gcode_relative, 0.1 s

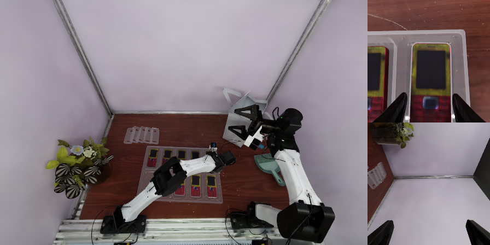R 283 -179 428, 24 97 0, 1 0 100, 94. L 307 -147 23, 55 -4 -83, -9 -100 -1, 60. Camera -127 56 903, 65 -5 -76, -4 -100 3

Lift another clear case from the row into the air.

T1 G91 G1 X0.0 Y0.0 Z0.0 A0.0 B0.0 C0.0 S93.6
T2 G91 G1 X3.3 Y0.1 Z9.1 A-0.3 B-0.2 C0.2 S59.6
